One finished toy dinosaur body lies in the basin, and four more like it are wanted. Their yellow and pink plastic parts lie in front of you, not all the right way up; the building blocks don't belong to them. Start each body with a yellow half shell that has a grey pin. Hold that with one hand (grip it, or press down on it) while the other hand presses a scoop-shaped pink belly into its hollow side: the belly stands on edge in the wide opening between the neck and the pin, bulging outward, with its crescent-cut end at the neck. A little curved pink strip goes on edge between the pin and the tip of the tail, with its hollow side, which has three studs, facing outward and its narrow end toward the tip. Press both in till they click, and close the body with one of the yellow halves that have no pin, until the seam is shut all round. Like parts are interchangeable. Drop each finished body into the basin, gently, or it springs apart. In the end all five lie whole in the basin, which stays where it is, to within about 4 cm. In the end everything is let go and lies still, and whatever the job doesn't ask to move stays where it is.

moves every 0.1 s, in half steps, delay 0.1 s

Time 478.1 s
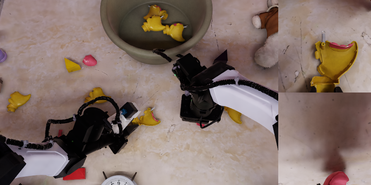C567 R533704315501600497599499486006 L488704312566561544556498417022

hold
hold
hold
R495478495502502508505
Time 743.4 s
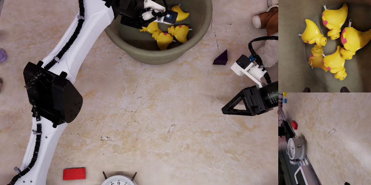C567 R549679313419558489552579534049 L501673386539584537468550419035

hold
L500504502
L500506502
L500506502
L500504502
L500504502
L500504502
L500504500
L500504500
L500504500
L500504500
L502504500
L502504500
L500496502
L500488502
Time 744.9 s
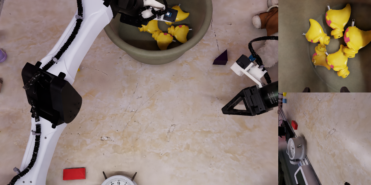C567 R549679313419558489552579534049 L501672386539584538469551420035

L500478502501502498500
L500494498498502500500
L494514485493502504500
L492512477491502504500
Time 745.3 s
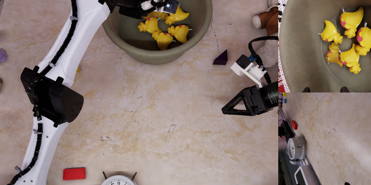C567 R549679313419558489552579534049 L501662387542579544470558424035

L486504468491502504500
L481478464
L484452469503502497500
L487448474505500495500
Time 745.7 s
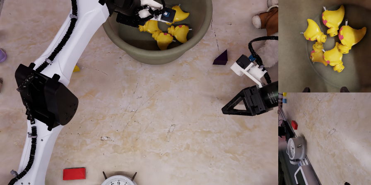C567 R549679313419558489552579534049 L499666382539585537468550420035

L494468483
L497488488
L498500492
L498498490
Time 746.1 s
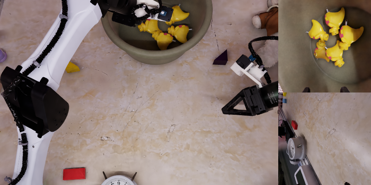C567 R549679313419558489552579534049 L497661379539583538468552421035

L501482498505502497500
L506468507511502493500
L498458492514502490500
L487458474512502491500
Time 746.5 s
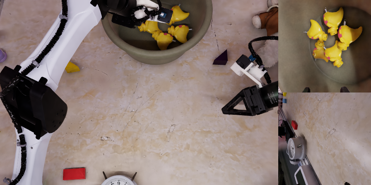C567 R549679313419558489552579534049 L497662378540583539468553421035

L457464418505502495500
L436462384503502497500
L419470358500502498500
L415472359500502498500
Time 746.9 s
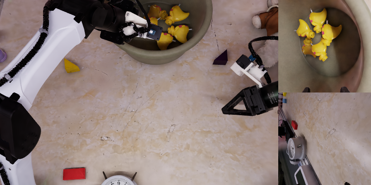C567 R549679313419558489552579534049 L489660362539584537467551420035

L415486360498502499500
L416502356492502500500
L420508355491502498500
L422510355493502498500
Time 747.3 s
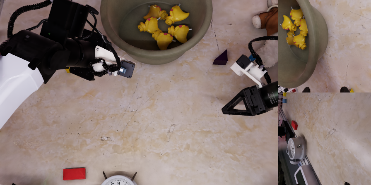C567 R549679313419558489552579534049 L473656338538584538467551420035

L435506380497502497500
L447504406499502496500
L473506449
L489516474492504500500
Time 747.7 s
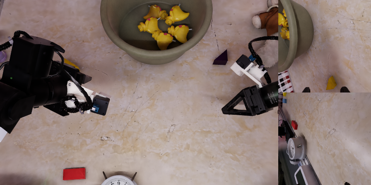C567 R549679313419558489552579534049 L462654320539582542469555422035

L501518487490504501500
L502520491490504501500
L502520491489502499500
L502520491489502499500
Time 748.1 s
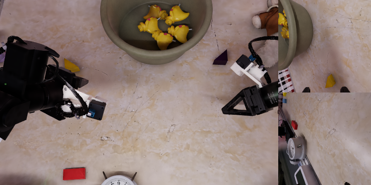C567 R549679313419558489552579534049 L461654319540581542469555423035

L502518491490502501500
L500512494492502500500
L501504496
hold
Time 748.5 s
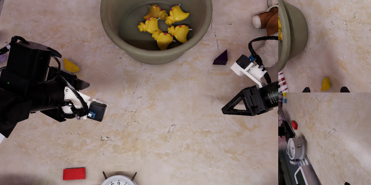C567 R549679313419558489552579534049 L461656318540583538468552421035

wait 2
L500496502
L501496504
L501496504
L501496504
L500494502
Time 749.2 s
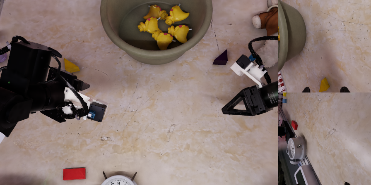C567 R549679313419558489552579534049 L462657317540584537468551420035

L500494502
L500494502
L500494502
L500494502
L500496502
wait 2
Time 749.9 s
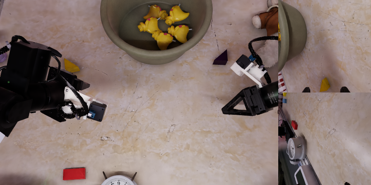C567 R549679313419558489552579534049 L462656317540584537468551420035

hold
hold
hold
hold
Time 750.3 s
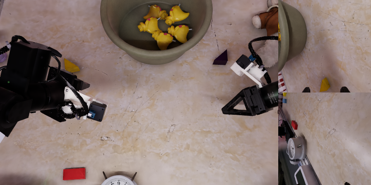C567 R549679313419558489552579534049 L462656317540584537468551420035

hold
hold
hold
hold
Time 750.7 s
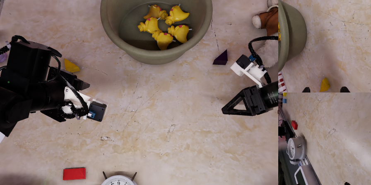C567 R549679313419558489552579534049 L462656317540584537468551420035

hold
hold
hold
hold
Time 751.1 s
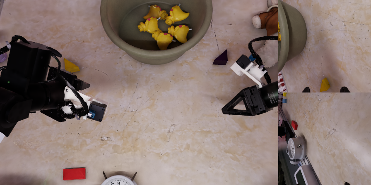C567 R549679313419558489552579534049 L462656317540584537468551420035

done
